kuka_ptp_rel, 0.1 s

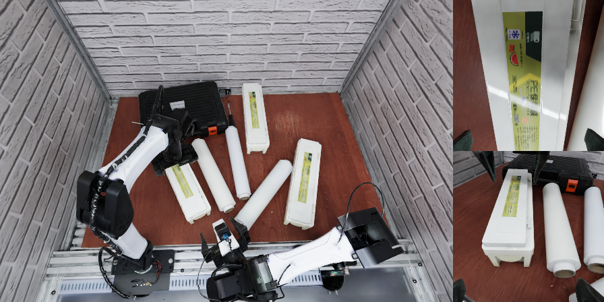R joints 105 94 53 -20 67 57, 67 55 143, 84 41 -35, 45 -89 2, 97. L joints -22 97 82 -73 -3 -48, 292 196 128, 4 4 -100, 43 -90 -2, 97. Camera -98 44 878, 51 -3 -86, -4 -100 1

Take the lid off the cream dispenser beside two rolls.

L: PTP_REL {A1 -0.10, A2 0.11, A3 -0.91, A4 1.30, A5 -0.02, A6 -0.19}
